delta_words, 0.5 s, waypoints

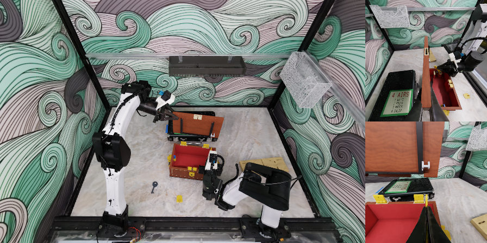R 130 730 420, 14 1 99, 99 0 -14, 3. L -32 568 519, 93 36 -13, -14 2 -99, 12. Camera 871, 0 76 65, 100 0 0

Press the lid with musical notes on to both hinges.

R tipaway 0 close 3 L left 1 down 18 near 6 tipaway 0 close 12
